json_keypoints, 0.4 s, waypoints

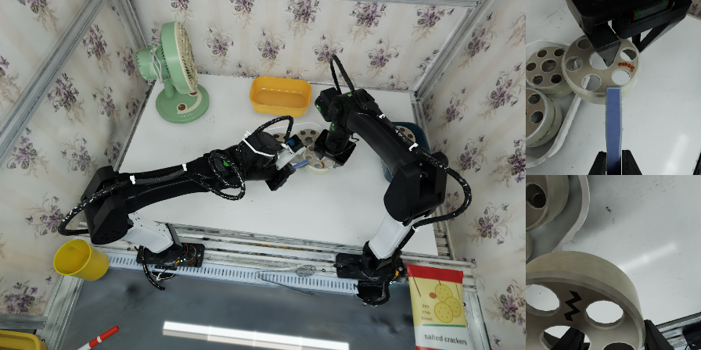R 281 -164 153, 0 0 -100, -49 -87 0, 42. L 219 -43 194, 41 -66 -63, -85 -53 0, 10. Camera -196 8 894, 49 3 -87, 7 -100 0
{"right": {"points": [281.3, -163.7, 273.0, 296.1, -137.0, 152.9, 265.7, -190.7, 153.1]}, "left": {"points": [169.8, 36.3, 269.1, 206.6, -50.8, 193.7, 232.0, -34.9, 193.6]}}

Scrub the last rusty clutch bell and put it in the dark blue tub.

{"right": {"points": [274.0, -159.8, 272.9, 279.4, -153.0, 152.8, 265.8, -167.7, 153.0]}, "left": {"points": [167.2, 48.0, 266.8, 208.6, -35.9, 191.0, 225.5, -25.1, 190.9]}}
